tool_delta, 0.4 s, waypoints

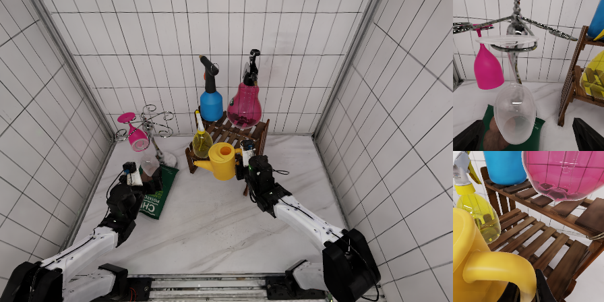R 61 642 521, -28 27 92, 95 -1 30, 15. L -302 677 481, 6 10 99, 99 -8 -6, 92. Camera 887, 0 76 65, 100 0 0

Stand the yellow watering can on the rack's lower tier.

R509532555483504507485 L500500500500500500501
